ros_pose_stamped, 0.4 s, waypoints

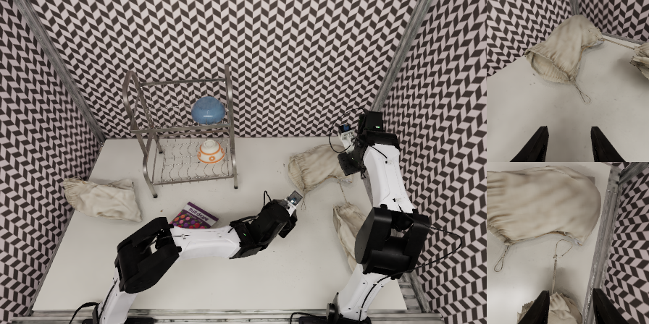R 431 -399 201, 43 -13 -89, 21 -95 24, 44. L 322 -191 125, 74 -52 -41, -64 -74 -22, 40. Camera -112 -52 889, 63 0 -78, -1 -100 -1
right_pose: {position: {x: 0.4306, y: -0.3993, z: 0.2012}, orientation: {x: 0.964, y: 0.129, z: 0.210, w: 0.098}}
right_gripper: {position: 0.0440}
left_pose: {position: {x: 0.3218, y: -0.1914, z: 0.1250}, orientation: {x: 0.766, y: -0.348, z: 0.532, w: 0.100}}
left_gripper: {position: 0.0398}

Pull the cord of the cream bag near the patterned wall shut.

right_pose: {position: {x: 0.5421, y: -0.3887, z: 0.1621}, orientation: {x: 0.931, y: 0.229, z: 0.278, w: -0.062}}
right_gripper: {position: 0.0442}
left_pose: {position: {x: 0.3672, y: -0.2477, z: 0.0600}, orientation: {x: 0.824, y: -0.219, z: 0.511, w: 0.111}}
left_gripper: {position: 0.0400}
